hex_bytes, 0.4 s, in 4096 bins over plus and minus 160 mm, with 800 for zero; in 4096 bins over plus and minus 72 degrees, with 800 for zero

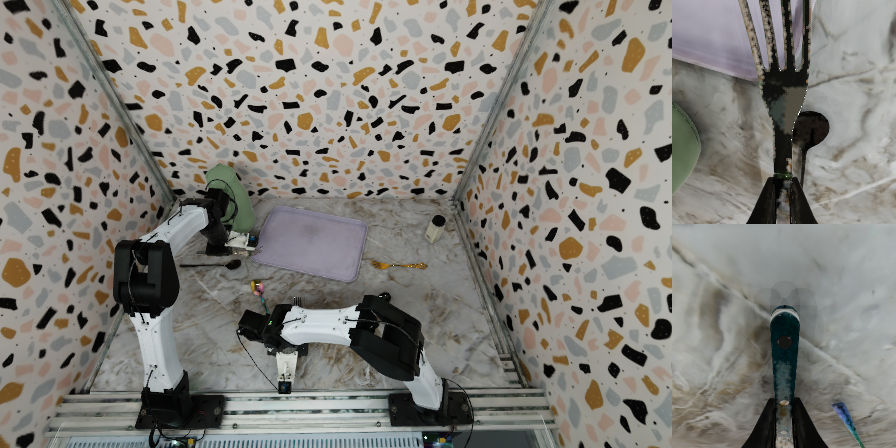R -105 862 274, 2 98 19, -100 1 2, 10. L -341 817 558, -3 99 14, 4 14 -99, 11. Camera 886, 1 77 64, 100 -2 0

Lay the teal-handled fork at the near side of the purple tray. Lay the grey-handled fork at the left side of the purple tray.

8167F283C8027FD803FFF4F86F19C98077FE7D4FFF
